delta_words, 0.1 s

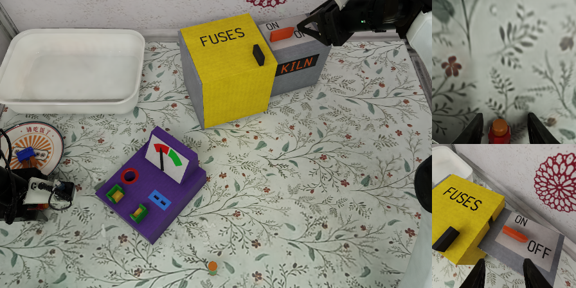R 190 461 540, -61 58 54, 66 0 75, 39. L -369 692 231, 20 98 0, 0 0 -100, 46. Camera 708, 0 87 49, 100 0 0

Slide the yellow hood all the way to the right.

R open 1 L left 9 up 27 away 4 tipaway 1 tipleft 1 open 1
